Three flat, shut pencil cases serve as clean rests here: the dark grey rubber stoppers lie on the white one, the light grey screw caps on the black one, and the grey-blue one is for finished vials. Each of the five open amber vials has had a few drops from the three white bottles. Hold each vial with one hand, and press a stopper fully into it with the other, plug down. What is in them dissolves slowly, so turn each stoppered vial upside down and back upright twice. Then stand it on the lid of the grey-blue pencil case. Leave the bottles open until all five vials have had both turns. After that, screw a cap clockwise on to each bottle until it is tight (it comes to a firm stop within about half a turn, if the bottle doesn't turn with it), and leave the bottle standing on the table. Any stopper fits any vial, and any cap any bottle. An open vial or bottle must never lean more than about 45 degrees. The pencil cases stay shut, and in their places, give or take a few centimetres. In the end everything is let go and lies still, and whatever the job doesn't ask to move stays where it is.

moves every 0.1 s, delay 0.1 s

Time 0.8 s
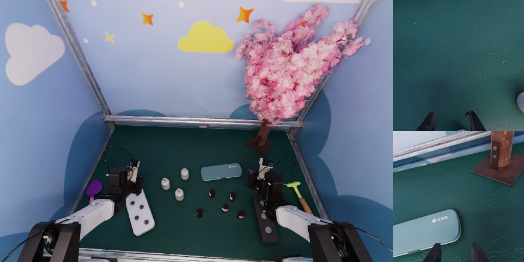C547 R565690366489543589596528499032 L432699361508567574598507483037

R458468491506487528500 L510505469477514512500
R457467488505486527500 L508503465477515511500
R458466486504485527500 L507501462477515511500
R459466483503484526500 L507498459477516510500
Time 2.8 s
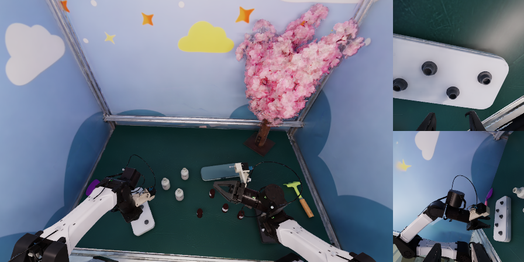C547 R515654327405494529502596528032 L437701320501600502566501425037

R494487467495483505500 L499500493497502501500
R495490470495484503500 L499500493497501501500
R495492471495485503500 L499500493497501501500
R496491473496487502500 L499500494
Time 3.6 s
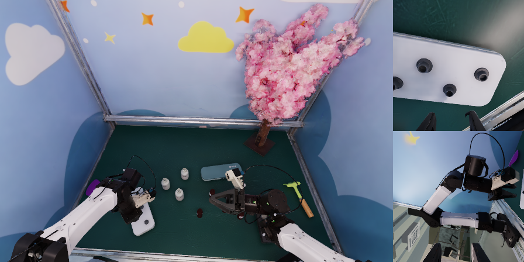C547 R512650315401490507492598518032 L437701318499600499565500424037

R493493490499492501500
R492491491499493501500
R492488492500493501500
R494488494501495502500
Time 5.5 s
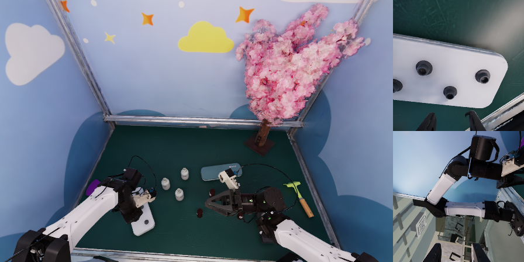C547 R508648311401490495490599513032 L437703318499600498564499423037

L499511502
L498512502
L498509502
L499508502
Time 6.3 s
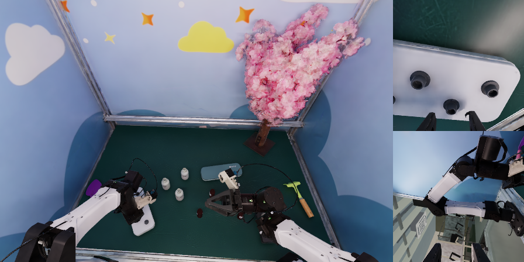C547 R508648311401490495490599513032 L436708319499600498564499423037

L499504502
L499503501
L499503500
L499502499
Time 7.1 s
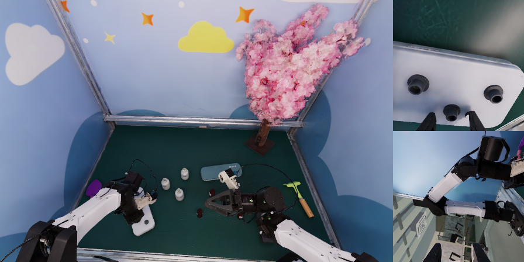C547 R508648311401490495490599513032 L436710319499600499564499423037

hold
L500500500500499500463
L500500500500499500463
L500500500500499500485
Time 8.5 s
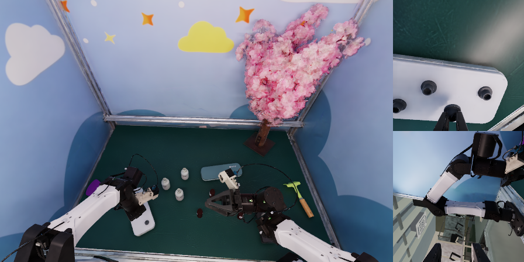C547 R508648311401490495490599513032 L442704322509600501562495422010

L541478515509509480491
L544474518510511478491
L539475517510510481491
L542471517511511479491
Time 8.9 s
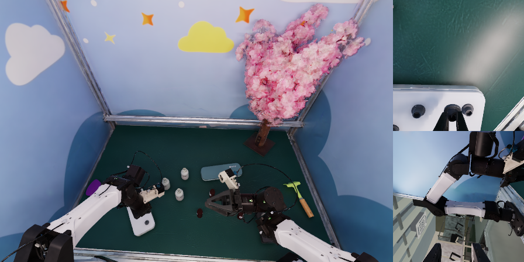C547 R508648311401490495490599513032 L451701324525597503556488418010

L545469515511512477491
L539472513510510480491
L541467513511512478491
L544463512511513477491
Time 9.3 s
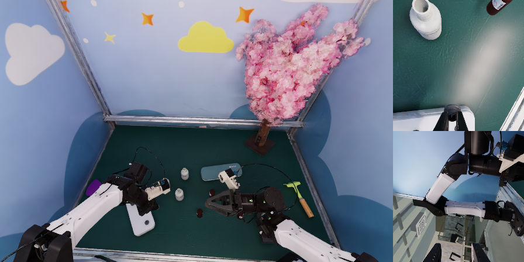C547 R508648311401490495490599513032 L460697326541591505547483414010

L550456511513516474491
L552452510513517472491
L550451506513518472491
L549449503513518471491
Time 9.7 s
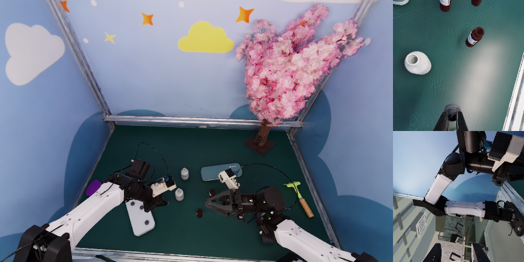C547 R508648311401490495490599513032 L473687328561579504532481407010

L547448499513519471491
L545446497513520471491
L542443495514520472491
L540441492514521472491
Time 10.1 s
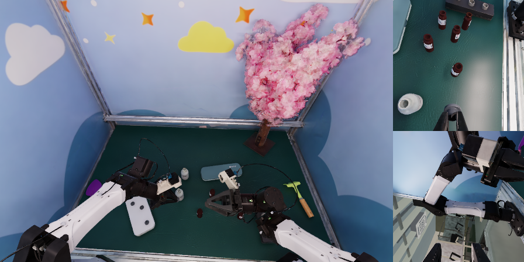C547 R508648311401490495490599513032 L484677327578563499513482403010

L537442488513521472491
L534441485513521472491
L531442482513522472491
L528440480513522472491
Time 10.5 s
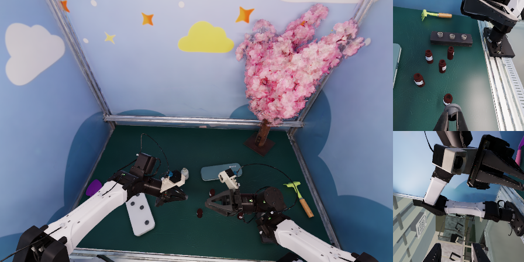C547 R508648311401490495490599513032 L493666323589545489494488401010

L525441479513522473491
L522442477513522473491
L520453479511518478491
L517463483509514484491
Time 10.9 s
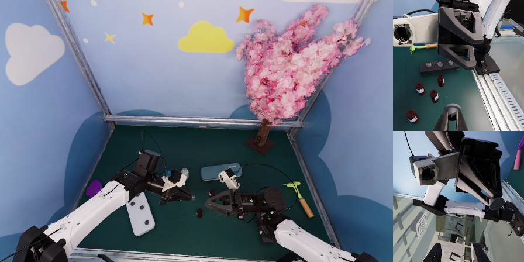C547 R508648311401490495490599513032 L499655318593527476476498403010

L514471486507510488491
L511476488505508491491
L511479489505507492491
L510481489504506492491
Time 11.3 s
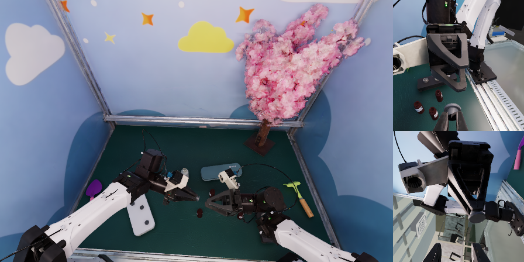C547 R508648311401490495490599513032 L502651316593522472471503404010

L510482489504506493491
L507485490503505494491
L504485491503505494491
L502486492502504495491
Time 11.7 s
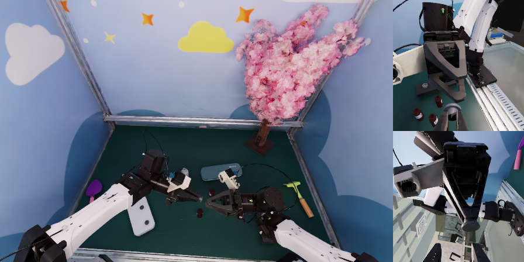C547 R508648311401490495490599513032 L504650315593520471469505405010

L502487492502504495491
L502488492502504496491
L501488491502504496491
L501489492502504497491
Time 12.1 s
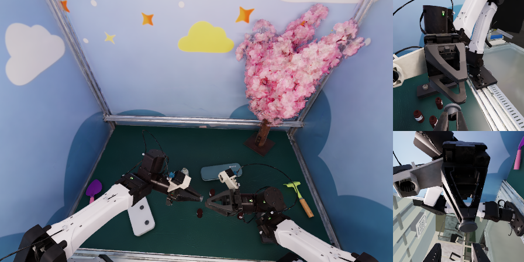C547 R508648311401490495490599513032 L505649315594519470469505405010

L500491494502503497491
L500494497
L500496500
L500498500
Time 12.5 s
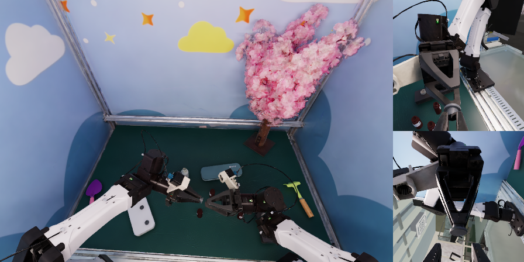C547 R508648311401490495490599513032 L505647313593517467466507406010

hold
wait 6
R497500500
R494500501500499500500
R492500502499498500500
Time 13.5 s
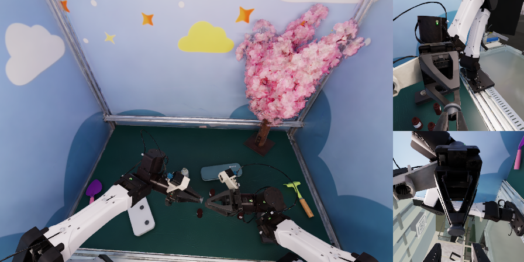C547 R508648311401490495490599513032 L505647313593516467466507406010

R491500504
R492498503500498500500
R495496502
R497497502
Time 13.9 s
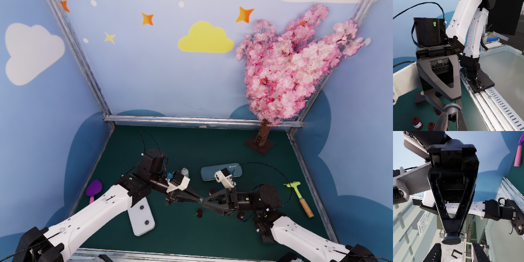C547 R505648311401491492490599511032 L505647313593516467466507406010

hold
hold
hold
hold
R499497499
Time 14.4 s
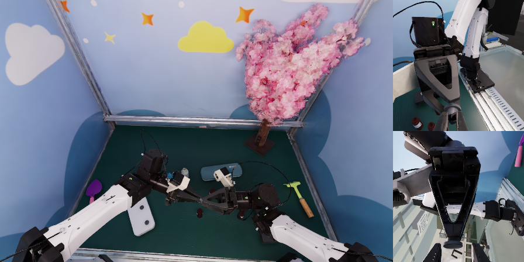C547 R505648312401491492490599511032 L505647313593516467466507406010

R499495500
R499495500
R500497500
hold
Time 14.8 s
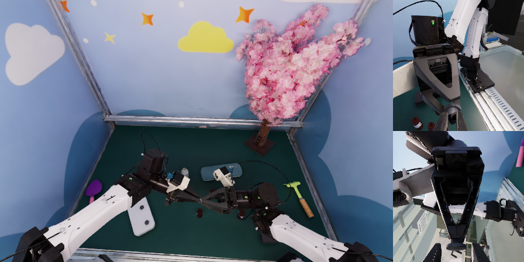C547 R505647312401491492490599512032 L505647313593516467466507406010

hold
hold
R500500500500500500468
R500500500500500500468
R500499500500500501484
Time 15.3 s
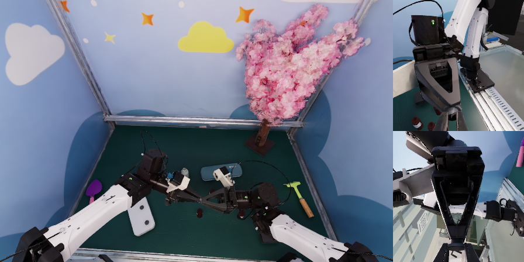C547 R505647312401491492490599512017 L505647313593516467466507406010

R500499500500500501484
R500499500500500500484
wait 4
L500501501500499500537
L500501501500499500537
L500500500500500500526
hold
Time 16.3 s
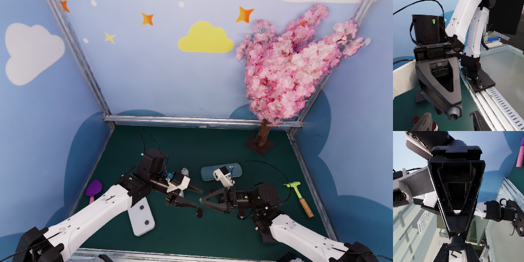C547 R505647312401491492490599512017 L505647313593517468466508406045

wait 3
R505502500 L493502503
R509503500498501499490 L486504507500499500500
R506506506494502497490 L486517513499498501500
R502510511489503495490 L489528517499496501500
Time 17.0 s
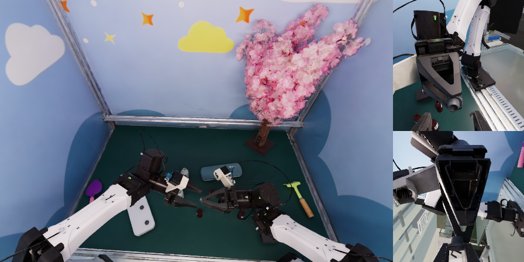C547 R505646312401490492489599513017 L503648315594518469468508406046

R498513513487502494490 L494531515498498501500
R494513518485504493490 L497542515497497502500
R491514522484505492490 L498544517498495502500
R489516524482506491490 L497549518499493502500
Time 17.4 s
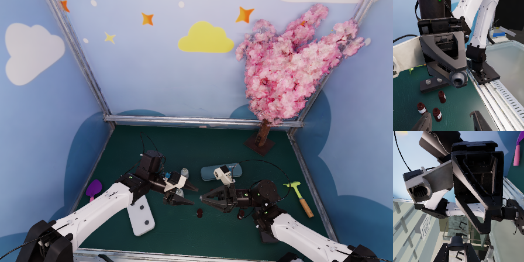C547 R505647315400493495493600504017 L501656319594519473471506404046

R492516520485505493490 L498538516499494501500
R492518518485505492490 L497537516499492501500
R491519517485505491490 L495539515500491501500
R489519519484505491490 L493546515499490502500
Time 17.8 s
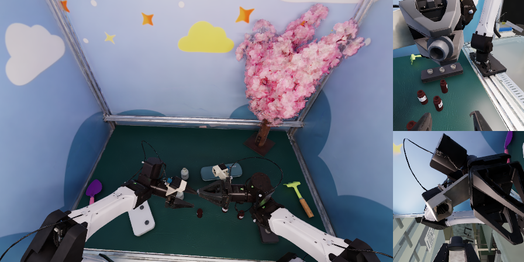C547 R502649320400499500499600491017 L500668321595520477476504403046

R491517515486505492490 L495538515499492502500
R492521514485505491490 L493537512499491501500
R492521514485505490490 L491538508499490500500
R491522516484505489490 L487546505498488501500
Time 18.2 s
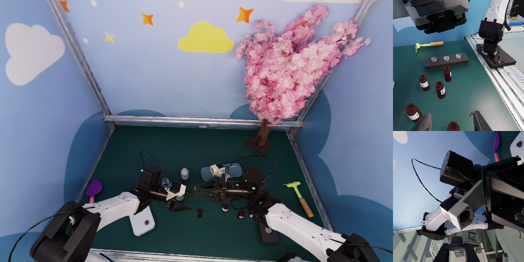C547 R500652325400506504505598479017 L499680323596521484483502401046

R493521513487504491490 L490535507499490501500
R494524511486504490490 L493532507501491500500
R493527511484505488490 L495534506502491499500
R492526511484505488490 L495541503500491500500
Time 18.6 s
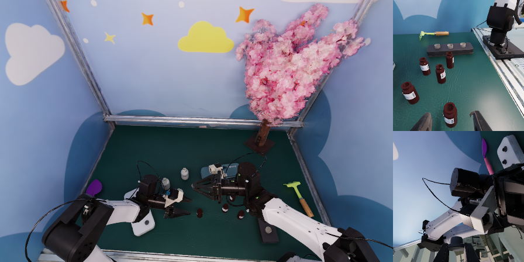C547 R497656329402516508512593466017 L496693323597522492492499400046

R493530511482506485490 L504541503500493500500
R494535511480506483490 L515534507503495498500
R496530508484505486490 L514521507504497498500
R498533505483505484490 L509509506504497498500
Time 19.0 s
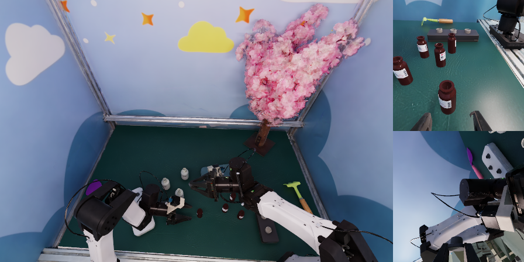C547 R494662333405529511520585452017 L498708321597524495497494400046

R500536503482506482490 L503495509506497497500
R500538502480506479490 L501497507504498498500
R502542501479506477490 L500501504
R506544497479506476490 L500503503
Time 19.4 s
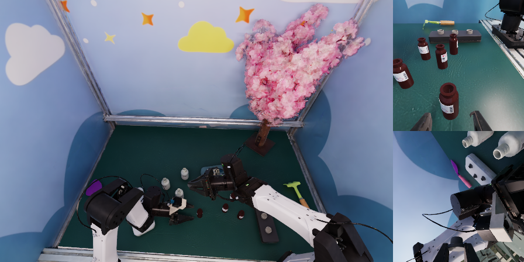C547 R493668335411544510530573439017 L499706323598521498498500400046

R509544493479506475490 L499504502
R513543489479506474490 L499505500
R515541487480505473490 L499503500
R519539485480504472490 L500502499
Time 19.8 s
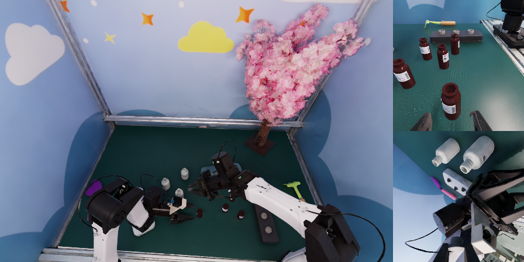C547 R494675334421561506539557428017 L499706324598522498499500400046

R522538482480504471490
R525536479481503470490
R528534476481503470490
R529532475482502471490
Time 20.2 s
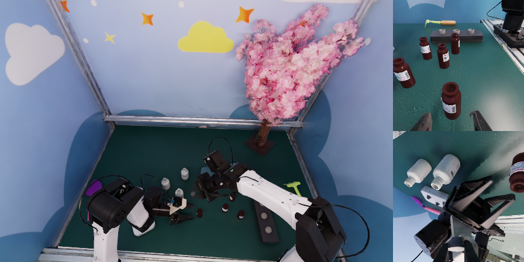C547 R497682332437578498548536420017 L499706324598522499499500400046

R529530476483502473490
R525525479486502478490
R519524483489501484490
R513523486491501488490
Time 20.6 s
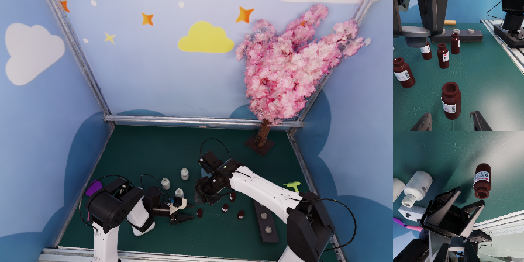C547 R501687327453588489552518417017 L499707324598522499499499400046

R510522489492501491490
R508522490493501492490
R507522491493501492490
R507523490493501493490
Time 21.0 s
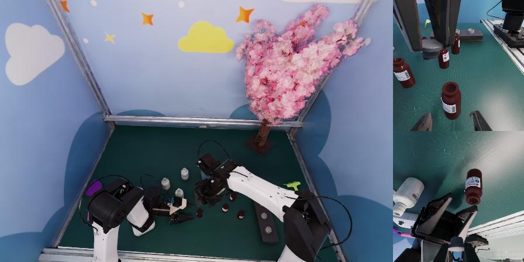C547 R502690326457590487553513416017 L499707324598522499499499400046

R507523490493501493490
R507520491494501494490
R508518492494501494490
R508517491494501494490
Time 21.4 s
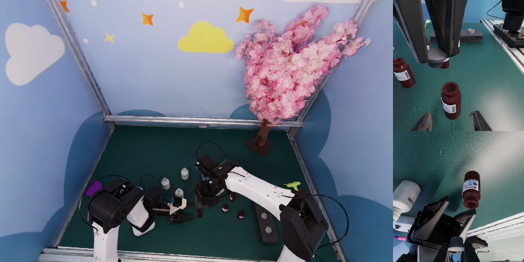C547 R502691326459590486553512416017 L499707324598522499499499400046

R508517491494501494490
R508516491494501495490
R508516491494501495490
R508514492495501495490
